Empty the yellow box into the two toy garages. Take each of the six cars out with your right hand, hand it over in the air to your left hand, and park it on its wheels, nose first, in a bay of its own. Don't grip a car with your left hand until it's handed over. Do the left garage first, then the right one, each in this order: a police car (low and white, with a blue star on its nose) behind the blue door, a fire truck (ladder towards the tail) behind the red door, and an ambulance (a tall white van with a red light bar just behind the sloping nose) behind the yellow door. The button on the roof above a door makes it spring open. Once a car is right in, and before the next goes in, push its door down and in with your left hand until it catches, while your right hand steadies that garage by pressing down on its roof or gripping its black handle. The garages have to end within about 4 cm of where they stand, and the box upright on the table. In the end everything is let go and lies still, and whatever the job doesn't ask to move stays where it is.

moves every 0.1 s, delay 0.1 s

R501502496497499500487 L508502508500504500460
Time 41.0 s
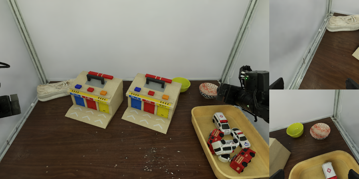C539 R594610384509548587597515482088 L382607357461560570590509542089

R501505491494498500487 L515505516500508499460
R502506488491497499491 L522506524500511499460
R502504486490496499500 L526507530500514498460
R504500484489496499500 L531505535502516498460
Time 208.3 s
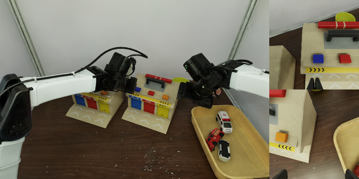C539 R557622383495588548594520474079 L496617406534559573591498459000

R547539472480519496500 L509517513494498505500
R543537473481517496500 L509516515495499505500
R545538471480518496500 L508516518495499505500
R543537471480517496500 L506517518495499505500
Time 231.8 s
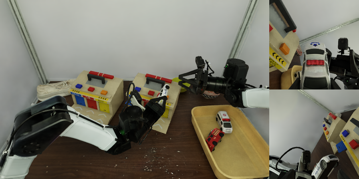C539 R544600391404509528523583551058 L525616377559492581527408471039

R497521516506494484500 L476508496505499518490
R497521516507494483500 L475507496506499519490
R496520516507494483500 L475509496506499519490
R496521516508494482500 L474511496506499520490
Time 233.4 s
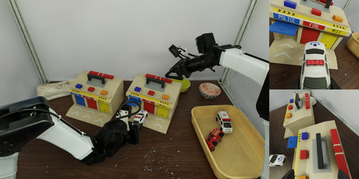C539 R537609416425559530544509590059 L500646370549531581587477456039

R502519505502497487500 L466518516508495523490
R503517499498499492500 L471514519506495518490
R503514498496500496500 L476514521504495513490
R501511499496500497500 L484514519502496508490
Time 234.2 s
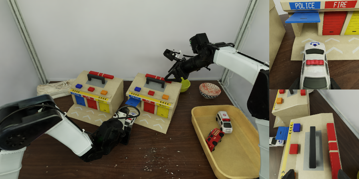C539 R537615417432567529542503591059 L490655379539538584591502458039

R499497500 L501492514503499497490
R499497500 L501493514502498497490
R499497500 L500494514502498497490
R499498500 L500494511502498497490
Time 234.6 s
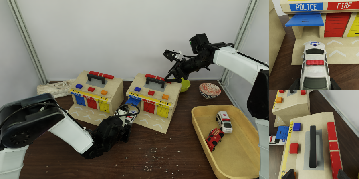C539 R537614417432567529542503591059 L491655382539537584590501457039

R499498500 L499495507502498497490
R499498500 L498495505502498498490
R499498500 L499493504502498497490
R499498500 L499493504502498497490
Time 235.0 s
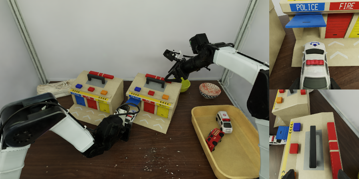C539 R537614417432567529542503591059 L491655383539538584590501457039

R499498500 L499493505502498497490
R499498500 L499493504502498497490
R499498500 L499494504502498498490
R499498500 L499496503
R499498500 L499498502
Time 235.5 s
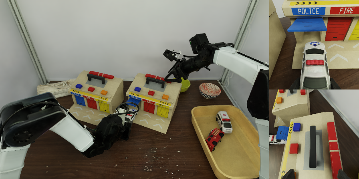C539 R537614417432567529542503591059 L491654384540535585591500458039

R499498500 L498499501
hold
hold
hold
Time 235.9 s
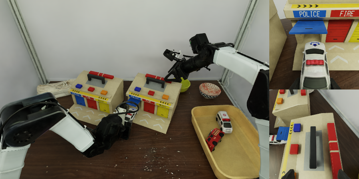C539 R537614417432567529542503591059 L491653384539535585591500458039

hold
hold
hold
R498506499501500500481 L502510512498501500490
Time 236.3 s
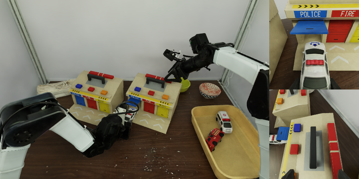C539 R537614417432567529542503591059 L491653384539535586591500459039

R495512497501500500481 L504518524497502499490
R496513497500500499487 L504517522497502499490
R493516497 L510514525497503500490
R492510501 L517505522498504500490
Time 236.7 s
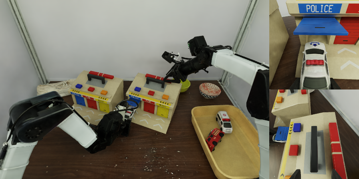C539 R535617417431566529541503591041 L489658391536536586592500461039

R492512503 L523500524499504499490
R492517505 L519504520498505501490
R492521507 L511511516497504503490
R493525508498502498500 L508513513497504504490
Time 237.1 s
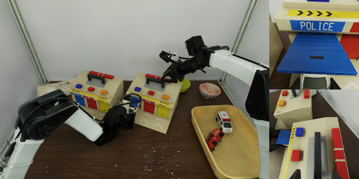C539 R531616417429565529540502592041 L495656400538533586592496461039

R495525508498502497500 L508512510497504504490
R497520508499503497500 L509509507497504504490
R499515507499503497500 L507507503497504503490
R499515507500503497500 L506508502498504503490
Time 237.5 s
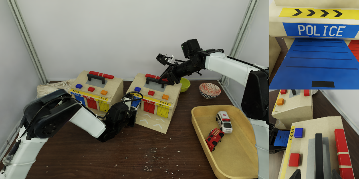C539 R529620418429565528540503592041 L497657404538534586592497460039

R499516507499503497500 L505510502498503503490
R498517508499502497500 L506511504498503503490
R497519508499502497500 L507510505498503503490
R498516507500502497500 L506508503498503503490
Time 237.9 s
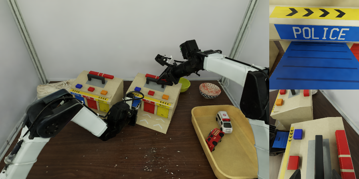C539 R527622419429565528539504592041 L498658406538534586592497460039

R500513506500503497500 L504507501498503503490
R502510505500503497500 L503507498498504503490
R503510505500503497500 L503507497498504503490
R504510505500503496500 L503506497498504503490
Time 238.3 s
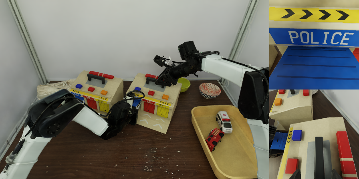C539 R526622419429564528539504592041 L498658407538534586592497460039

R504511504500503496500 L502506497498503503490
R504510503499502497500 L502506498498503502490
R502509502 L502504499
R501508501 L501502499
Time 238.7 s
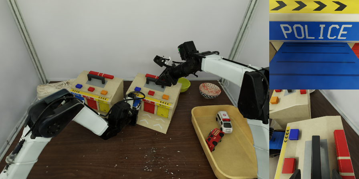C539 R527624420431566530541502591041 L499660406540536584591498458039

R501505500
hold
R501498499
R500497499
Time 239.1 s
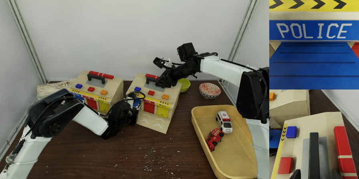C539 R527626421432567529542503591041 L499660407540536584591498458039

R500497499
R500497499
R500497499
R500497499
R500497499
R500497499
R500497499
R500497500501500500460 L500501500500500500514
R499497500501500500460 L500501500500500500514
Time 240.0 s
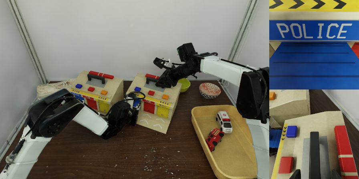C539 R527626420432567529542503591032 L499660407540536584591498458039

R500497500501500500476 L500501500500500500513
R500497500501500500487
R500497500501500500487
R500497500501500500487
R500497500
R500497500 L497501494
R500497500 L495501489
R500497500 L493501486
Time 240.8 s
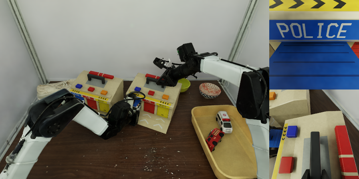C539 R527626420432567529542503591014 L498660406540537584591499458051

R500497500 L493498485
R500497500 L493496486
R500498500 L494496486
R500498500 L494496486501499500500
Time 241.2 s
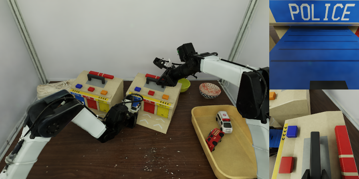C539 R527626420432567529542503591014 L496661404540536584591498458051

R500498500 L495497486502499499500
R500498500 L496496486504499499500
R500498500 L498495488503499499500
R500498500 L499494491
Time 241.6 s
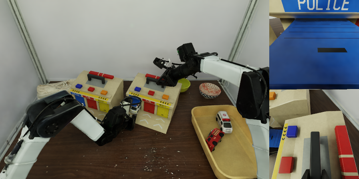C539 R527626420432567529542503591014 L495662402540534585591498458051

R500498500 L501493493
R500498500 L501493494
R500498500 L501493494
R500498500 L501493494
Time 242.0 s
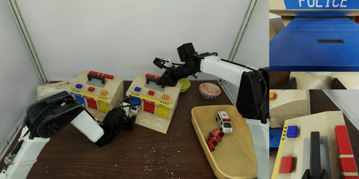C539 R527626420432567529542503591014 L494662401540534585591499458051

R500498500 L501493495
R500498500 L501493497
R500498500 L501492500
L501492502
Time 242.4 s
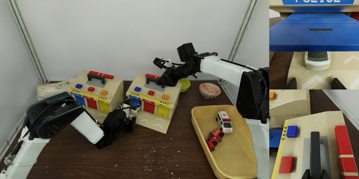C539 R527626420432567529542503591014 L494662399540534585591499458051

L501493502
L500497501
hold
hold
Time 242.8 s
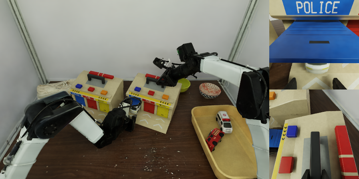C539 R527626420432567529542503591014 L495660400540533586591499458051

hold
L500501501500500500460
L500501501500500500460
L501501503500500500463
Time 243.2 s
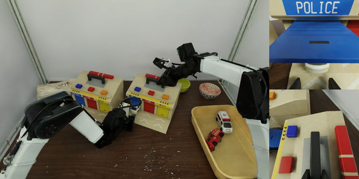C539 R527626420432567529542503591014 L495660400540533586591499458012

L503501506500500500488
L506501512
L509501519
L511501524
